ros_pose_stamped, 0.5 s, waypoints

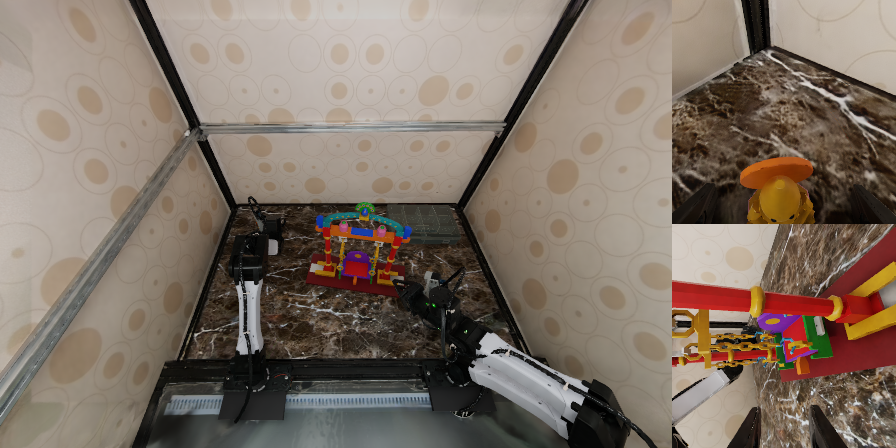R 233 -143 152, 78 50 -37, -21 -35 -91, 29. L 598 396 18, 73 54 -42, 60 -80 2, 84. Camera -126 71 897, 65 -2 -76, -2 -100 0
right_pose: {position: {x: 0.2329, y: -0.1426, z: 0.1516}, orientation: {x: -0.760, y: 0.331, z: -0.314, w: 0.463}}
right_gripper: {position: 0.0291}
left_pose: {position: {x: 0.5980, y: 0.3959, z: 0.0180}, orientation: {x: -0.798, y: -0.269, z: -0.514, w: 0.163}}
left_gripper: {position: 0.0844}

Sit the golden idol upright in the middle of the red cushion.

right_pose: {position: {x: 0.2329, y: -0.1426, z: 0.1515}, orientation: {x: -0.760, y: 0.331, z: -0.314, w: 0.464}}
right_gripper: {position: 0.0300}
left_pose: {position: {x: 0.5978, y: 0.3958, z: 0.0177}, orientation: {x: -0.798, y: -0.269, z: -0.513, w: 0.163}}
left_gripper: {position: 0.0265}
